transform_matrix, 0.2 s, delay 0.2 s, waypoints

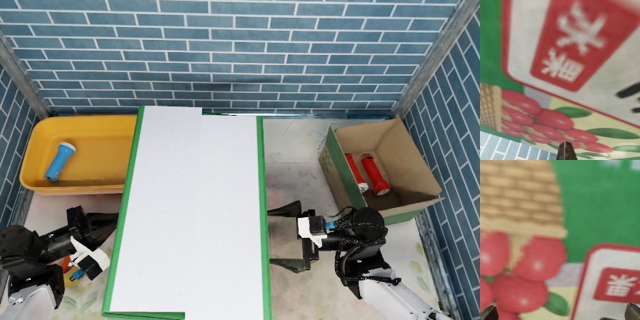R 246 -92 252, 1 100 0, 99 -2 14, 93. L 290 219 246, 43 -90 0, -37 -17 -91, 0. Camera -5 5 963, 52 -5 -85, -2 -100 4
right matrix: -0.143 0.990 0.015 0.246 0.000 -0.015 1.000 -0.092 0.990 0.143 0.002 0.252; gripper: 0.093
left matrix: -0.826 -0.367 0.428 0.290 -0.392 -0.173 -0.904 0.219 0.405 -0.914 0.000 0.246; gripper: 0.000

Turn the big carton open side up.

right matrix: -0.121 0.992 0.027 0.238 0.008 -0.026 1.000 -0.083 0.993 0.121 -0.005 0.246; gripper: 0.094
left matrix: -0.842 -0.332 0.424 0.299 -0.394 -0.157 -0.906 0.210 0.368 -0.930 0.002 0.256
